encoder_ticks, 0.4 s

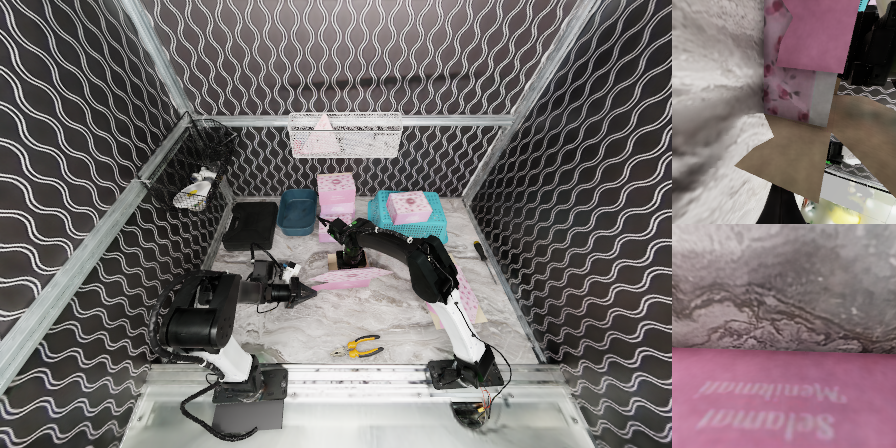R joints 41 136 111 -64 -2 39, 347 2 15, -2 5 -100, 4 -100 -5, 0. L joints -4 98 29 2 66 -27, 248 135 48, 10 -92 -38, 7 -37 92, 0. Camera -60 72 799, 63 -3 -78, -5 -100 0
2512,3594,3312,1325,2020,2486,0,2000,3166,2383,2072,2800,1741,0

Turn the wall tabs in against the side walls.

2511,3603,3316,1323,2020,2484,0,1986,3326,2642,1858,2814,1880,0
